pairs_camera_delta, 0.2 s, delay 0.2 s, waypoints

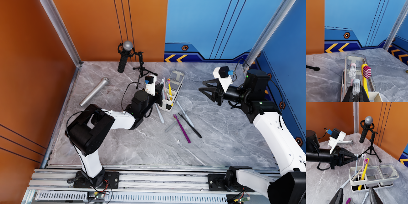R 212 -64 689, -81 -29 51, 53 -72 45, 34. L 39 -81 841, 54 -67 52, 83 30 -47, 7. Camera 849, 0 -53 -85

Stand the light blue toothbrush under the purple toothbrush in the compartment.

R: position x=-5 y=-1 z=-11 rotation rx=-0.2 ry=+0.1 rz=-0.3 grip=+8 | L: position x=+0 y=+0 z=+0 rotation rx=+0.3 ry=-0.3 rz=-0.5 grip=+19
